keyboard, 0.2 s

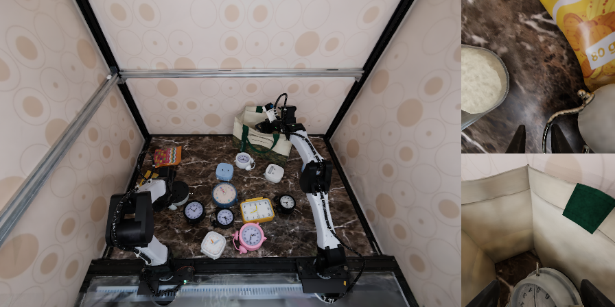R 181 704 800, -57 47 68, 78 4 63, 76. L -326 857 377, -38 92 4, 67 24 70, 23. Camera 882, 1 77 64, 100 -1 0

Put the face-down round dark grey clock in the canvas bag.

R> r1 w1 L> x3
